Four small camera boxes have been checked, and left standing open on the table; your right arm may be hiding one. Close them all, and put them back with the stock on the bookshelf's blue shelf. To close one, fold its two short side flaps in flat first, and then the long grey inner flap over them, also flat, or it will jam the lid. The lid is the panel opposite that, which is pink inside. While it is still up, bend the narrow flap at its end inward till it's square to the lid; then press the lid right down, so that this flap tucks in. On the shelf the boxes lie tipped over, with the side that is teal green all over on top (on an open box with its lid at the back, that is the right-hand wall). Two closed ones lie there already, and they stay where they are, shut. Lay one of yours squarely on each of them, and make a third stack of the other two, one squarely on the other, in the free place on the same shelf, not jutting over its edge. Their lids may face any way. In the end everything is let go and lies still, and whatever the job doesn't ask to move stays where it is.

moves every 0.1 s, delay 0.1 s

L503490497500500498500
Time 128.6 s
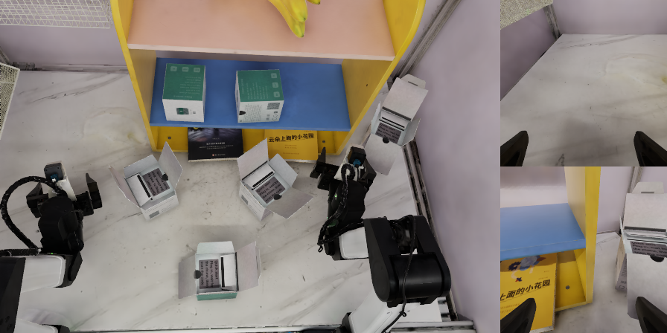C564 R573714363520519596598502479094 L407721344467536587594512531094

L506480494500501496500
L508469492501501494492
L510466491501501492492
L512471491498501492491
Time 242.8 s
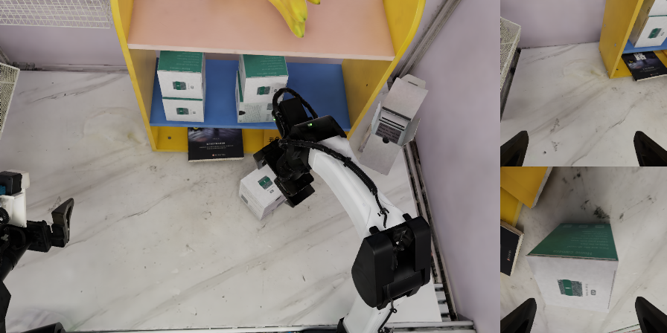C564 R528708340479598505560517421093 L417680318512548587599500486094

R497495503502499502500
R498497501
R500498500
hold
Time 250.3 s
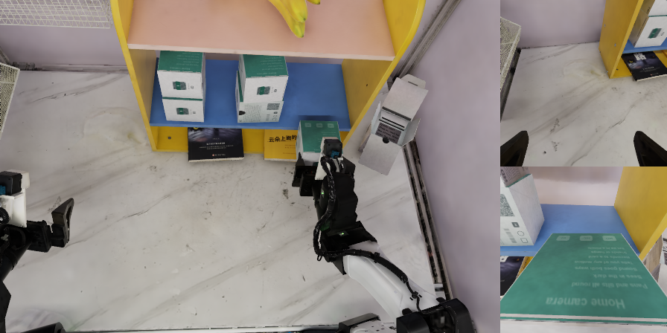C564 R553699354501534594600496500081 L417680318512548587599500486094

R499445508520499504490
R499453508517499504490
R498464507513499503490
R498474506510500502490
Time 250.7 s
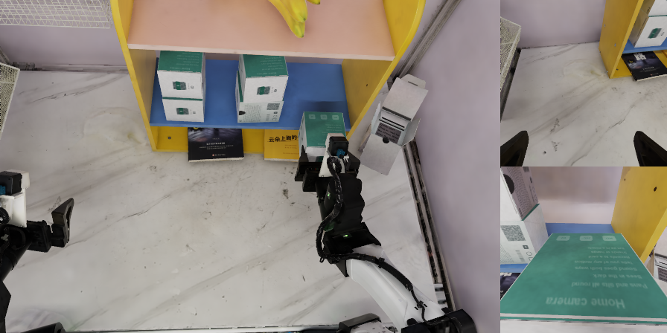C564 R554689355500523597600498501081 L417680318512548587599500486094

R499482504507500502490
R499489502504500501490
R499495501
hold
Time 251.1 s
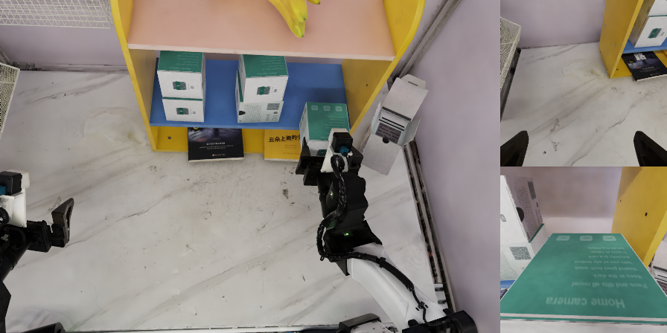C564 R553685356499516599600499501081 L417680318512548587599500486094

hold
hold
hold
R500502500
hold
hold
R500502500
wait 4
R500503512
R500503525500499500490
R500505536
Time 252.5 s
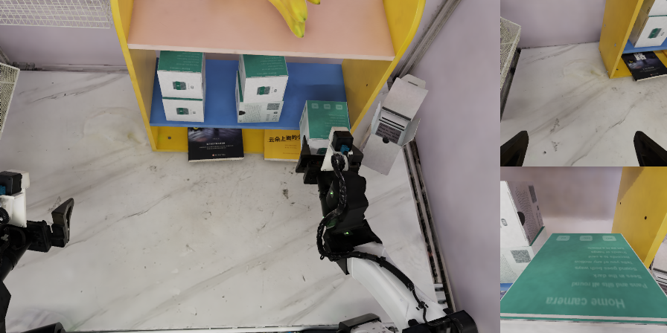C564 R553684358499516599600499501081 L417680318512548587599500486094

R501508539
R499507538501498500490
R498504538503497500490
R498503537503497500490
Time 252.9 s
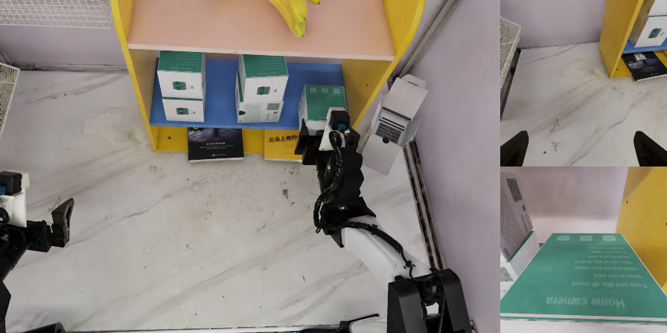C564 R554686371499517598600499501081 L417680318512548587599500486094

R499505535503498500490
R499507531
R499510528
R499509518
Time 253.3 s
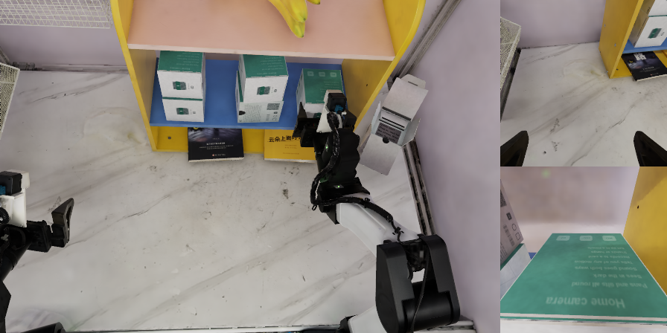C564 R553687382498515599600500502081 L417680318512548587599500486094

R500510516
R500510514
R501510516
R501513512
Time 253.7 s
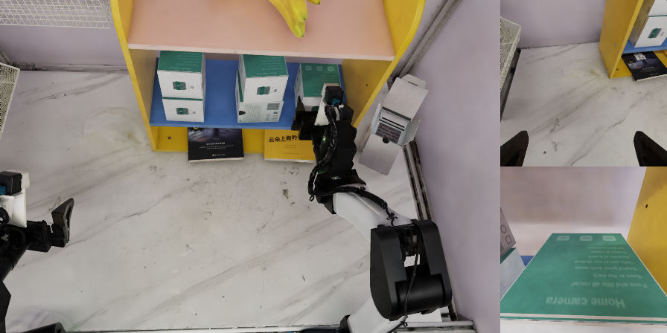C564 R553688386497515599600500503081 L417680318512548587599500486094

R501514508
R500515506
R500515505
R501515504
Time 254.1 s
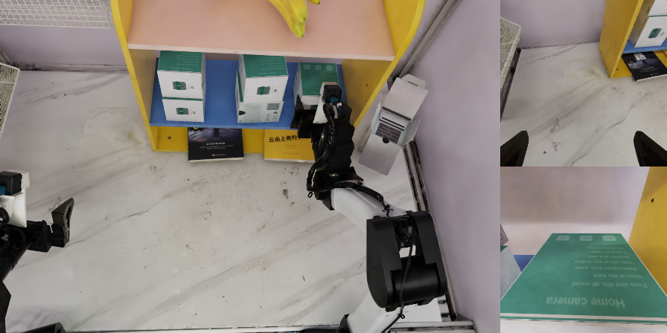C564 R553691388497515599600500503081 L417680318512548587599500486094

R501515503
R501512502
R501511501
R501511500
